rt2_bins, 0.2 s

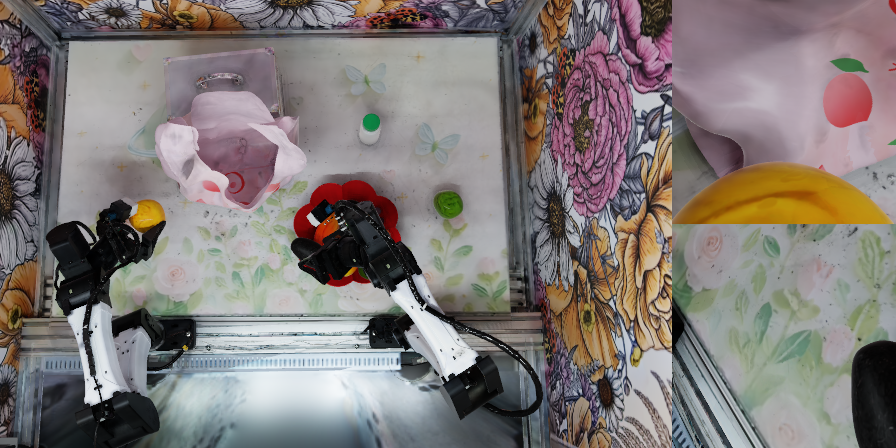R 169 -85 193, 6 74 -67, 60 -56 -56, 85. L 253 276 180, 71 -49 -50, -55 -84 4, 75. Camera 36 -125 1410, 16 0 -99, -1 -100 0

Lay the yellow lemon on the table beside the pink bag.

0 128 127 126 118 121 134 30 136 142 123 131 134 140 162
